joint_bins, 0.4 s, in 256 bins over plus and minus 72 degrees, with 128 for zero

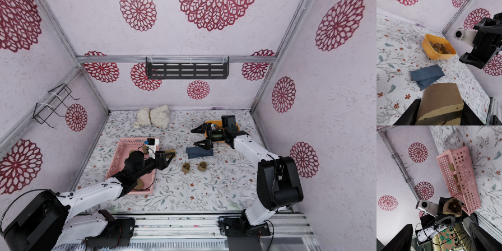R joints 10 98 66 -12 -69 69, 358 -80 212, 9 96 -26, -36 -21 -91, 71. L joints -34 76 26 34 15 -34, 292 49 164, 61 -74 -26, -51 -63 59, 44. Camera -52 -41 799, 64 -1 -77, -1 -100 0

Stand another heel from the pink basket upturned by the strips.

134 125 127 132 130 134 209 126 147 131 155 130 129 87
